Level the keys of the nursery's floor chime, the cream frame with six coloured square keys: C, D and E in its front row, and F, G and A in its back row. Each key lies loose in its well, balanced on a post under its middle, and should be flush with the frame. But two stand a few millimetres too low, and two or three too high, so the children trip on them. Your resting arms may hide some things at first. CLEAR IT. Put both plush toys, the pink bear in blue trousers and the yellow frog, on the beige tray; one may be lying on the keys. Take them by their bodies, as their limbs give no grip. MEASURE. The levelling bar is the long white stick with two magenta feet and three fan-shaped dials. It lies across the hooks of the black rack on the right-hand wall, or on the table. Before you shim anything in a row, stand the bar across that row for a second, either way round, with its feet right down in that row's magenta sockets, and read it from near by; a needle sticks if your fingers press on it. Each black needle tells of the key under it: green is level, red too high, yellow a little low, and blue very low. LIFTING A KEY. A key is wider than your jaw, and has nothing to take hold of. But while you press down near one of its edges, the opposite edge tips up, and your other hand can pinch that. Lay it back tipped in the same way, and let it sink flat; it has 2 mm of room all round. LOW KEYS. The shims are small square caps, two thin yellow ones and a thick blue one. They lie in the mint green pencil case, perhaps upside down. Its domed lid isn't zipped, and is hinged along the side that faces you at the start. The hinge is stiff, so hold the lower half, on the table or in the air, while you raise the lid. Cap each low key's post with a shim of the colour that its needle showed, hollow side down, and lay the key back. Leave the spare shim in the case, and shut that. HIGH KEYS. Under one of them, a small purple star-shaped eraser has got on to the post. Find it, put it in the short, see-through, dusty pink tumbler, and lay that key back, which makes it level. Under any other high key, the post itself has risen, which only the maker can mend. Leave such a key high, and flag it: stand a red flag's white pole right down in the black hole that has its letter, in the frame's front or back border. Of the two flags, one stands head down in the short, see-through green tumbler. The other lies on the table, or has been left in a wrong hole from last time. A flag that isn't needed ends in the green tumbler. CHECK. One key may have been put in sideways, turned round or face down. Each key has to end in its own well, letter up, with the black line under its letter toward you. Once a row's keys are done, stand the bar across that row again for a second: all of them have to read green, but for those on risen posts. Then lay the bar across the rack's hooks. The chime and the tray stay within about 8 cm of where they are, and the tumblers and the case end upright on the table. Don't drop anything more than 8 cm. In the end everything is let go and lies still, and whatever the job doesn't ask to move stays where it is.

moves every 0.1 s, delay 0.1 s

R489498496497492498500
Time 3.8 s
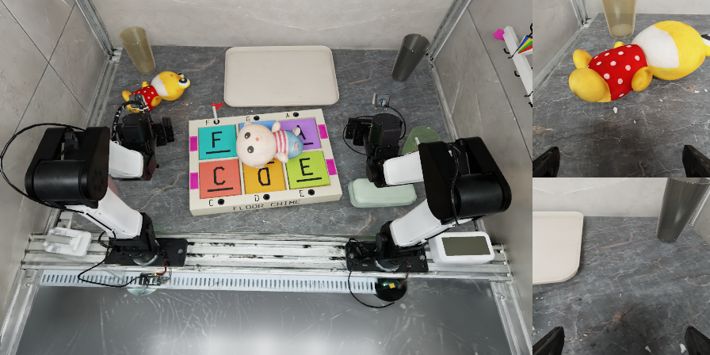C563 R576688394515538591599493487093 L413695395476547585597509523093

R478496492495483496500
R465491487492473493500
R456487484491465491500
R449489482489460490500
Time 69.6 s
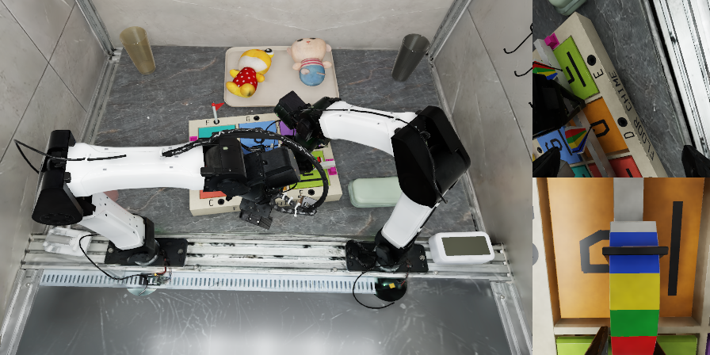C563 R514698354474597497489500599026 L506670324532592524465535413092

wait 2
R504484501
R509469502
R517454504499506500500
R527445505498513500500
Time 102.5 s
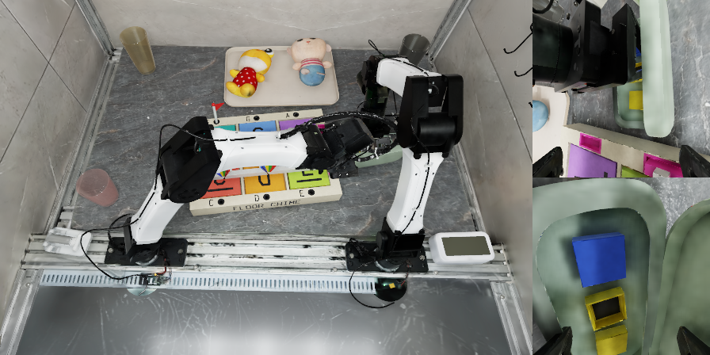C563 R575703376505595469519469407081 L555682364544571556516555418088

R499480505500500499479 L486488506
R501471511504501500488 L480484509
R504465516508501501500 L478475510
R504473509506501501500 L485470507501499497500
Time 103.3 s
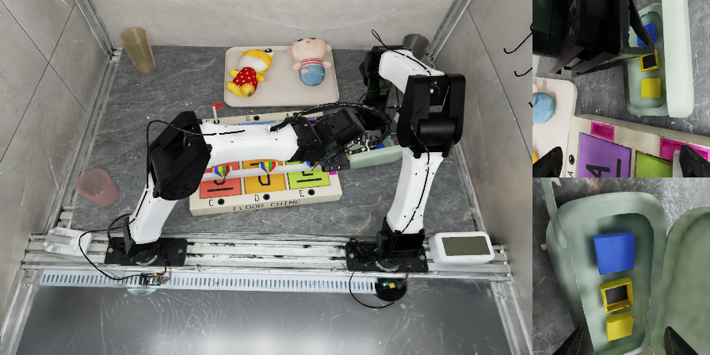C563 R575698379505596471520471406060 L549680368543571556516555418088

R502482503504501500500 L496488498
R502483503504501500500 L496488499
R502487502503501500500 L498490499
R501494501 L499494499
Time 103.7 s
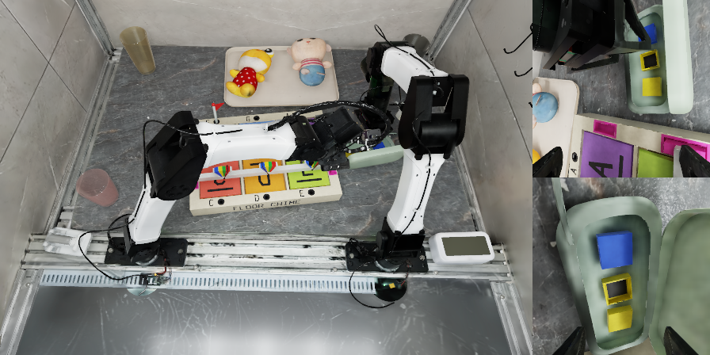C563 R575695380504596474519474405060 L549677368543571556516555418088

hold
R500502500 L499503500
R500503500 L499503500
R500503500 L500502500
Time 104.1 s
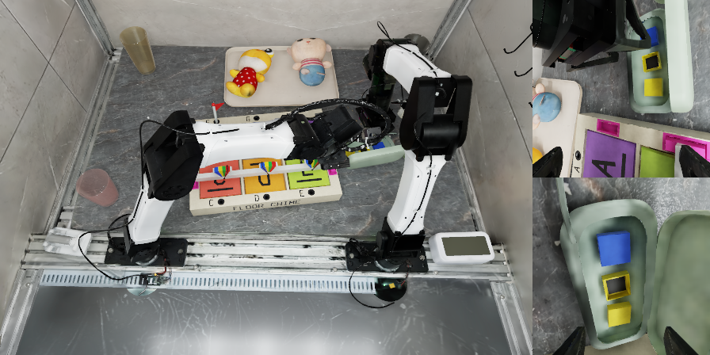C563 R575693380504597475519475405060 L548676368543570556516555418088

R500503500
R500503500
R500503500
R500502500
R500502500
R500502500
R498498499501491501479 L494502503492495495460
R496494499502482503479 L487503506485490490460
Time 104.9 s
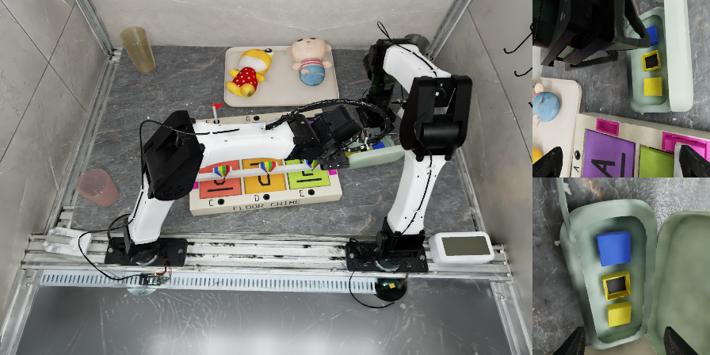C563 R575693380504597475520475405051 L548676367544571556517554418070

R493491497503471504488 L478505508476485483460
R491488496504463505500 L471503510470481479478
R489487497506457506500 L471499509467479475488
R488490498507454506500 L475497506466479473500
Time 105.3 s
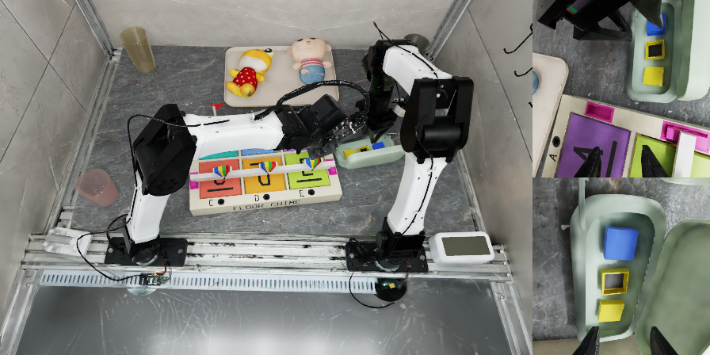C563 R574691379505597478546478414039 L539679373545577545538529412028

R489495499507454506500 L478498503465479473500
R489499500507453505500 L480499502464480472500
R489501502508453506500 L482497504464480471500
R488503503509453506500 L481496504465479471500
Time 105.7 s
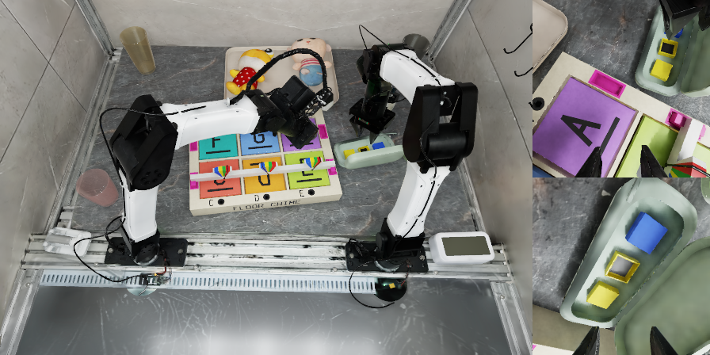C563 R570691377506598484579485440039 L528682376553580529561488421028

R488504504509453507500 L482493505466479470500
R486506505509452507500 L483491505466480470500
R484511506509452508500 L484490507466480470500
R482515505509452508500 L484489508467480470500
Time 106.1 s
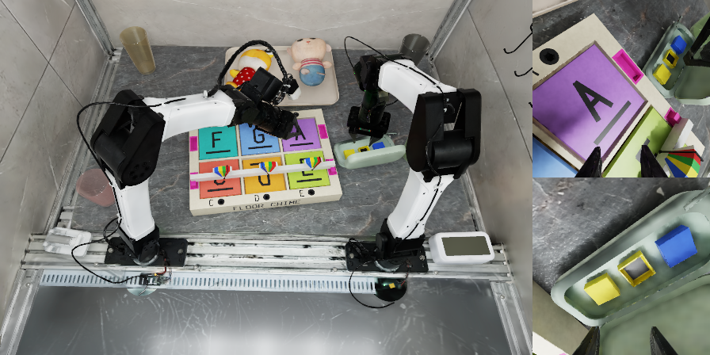C563 R568694375506599490597493478039 L518684380566574517570449450028

R483521506509460508500 L483489508467480470500
R485524507508467507500 L483488507467481470500
R487516510508478506500 L487486507472483473500
R489506511507486505500 L490484507476486476500
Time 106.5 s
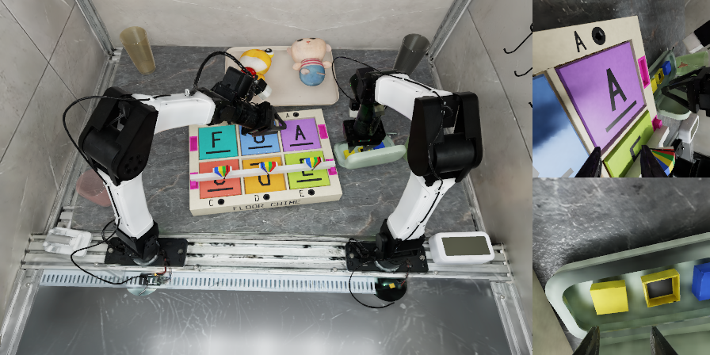C563 R567702373503600494599498510039 L509686383578562511563423490028

R490500510506492504500 L498483504485492482500
R491499507505494503500 L503483502493497487500
R492499504504496503500 L505485500498500492500
R492499503503496503500 L504488499500501494500
